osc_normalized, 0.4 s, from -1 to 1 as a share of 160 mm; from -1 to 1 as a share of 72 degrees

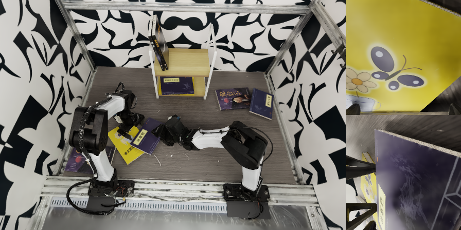R 258 116 43, 32 70 -64, -20 -61 -77, 55. L 281 233 25, -14 -20 -97, 86 -51 -2, 90. Camera -125 38 904, 50 0 -86, 3 -100 2

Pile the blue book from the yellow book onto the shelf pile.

[-0.021, -0.045, -0.130, 0.029, -0.005, -0.023, 0.66, 0.011, 0.016, 0.015, 0.003, -0.007, 0.000, -0.99]
